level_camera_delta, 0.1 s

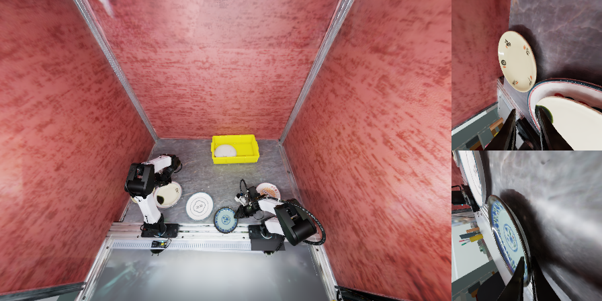R 73 905 208, -71 66 -23, 63 75 19, 8. L -445 843 381, -64 70 -30, 65 71 27, 32. Camera 924, 1 78 63, 100 -1 0

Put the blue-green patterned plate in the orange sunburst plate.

R501501504501501499492 L471497523503485501501
